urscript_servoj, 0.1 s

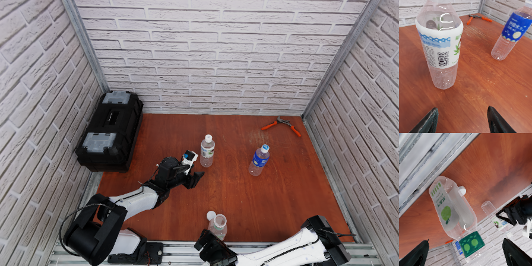R joints 109 105 90 -86 41 -28, 12 18 168, 65 7 -76, 47 75 47, 91. L joints -27 77 27 23 19 -1, 301 82 114, 58 -68 -44, -69 -70 17, 61. Camera -128 84 897, 63 -1 -78, 1 -100 2
servoj([1.8967, 1.8334, 1.5661, -1.5015, 0.7167, -0.4830]) # right
rq_move(4) # right
servoj([-0.4680, 1.3522, 0.4672, 0.4012, 0.3308, -0.0095]) # left
rq_move(85) # left

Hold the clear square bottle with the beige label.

servoj([2.0135, 1.8925, 1.3863, -1.5070, 0.9191, -0.8428]) # right
rq_move(1) # right
servoj([-0.4973, 1.3103, 0.5096, 0.2346, 0.3111, -0.0515]) # left
rq_move(89) # left
